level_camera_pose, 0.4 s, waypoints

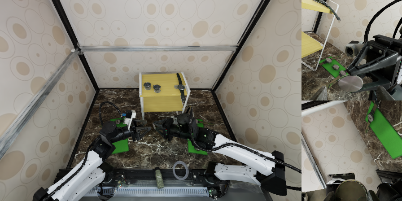R 36 596 316, -81 40 43, 20 87 -45, 39. L -18 579 310, 93 1 35, 32 -44 -84, 60. Camera 876, 1 77 64, 100 -1 0
R509649329419540543520587455039 L495645328593501535532456416060

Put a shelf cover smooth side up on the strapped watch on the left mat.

R508644330418534545515590458035 L495645328593501536533456416060
